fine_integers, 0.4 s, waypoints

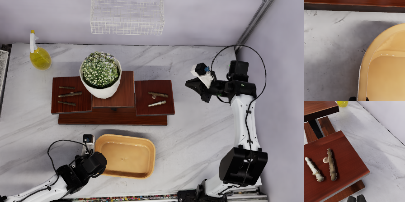R 400 -253 251, 43 75 -51, 87 -50 -1, 0. L 200 114 46, 58 -19 -79, -12 -98 15, 6. Camera -26 19 1145, 37 -13 -92, -9 -99 10
39953,-25288,25097,-20524,-11756,-11590,0,20004,11444,4627,28137,-1027,9141,645

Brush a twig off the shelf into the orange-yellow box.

39950,-25277,25117,-20521,-11756,-11592,0,19976,9906,7281,28354,-193,9260,48
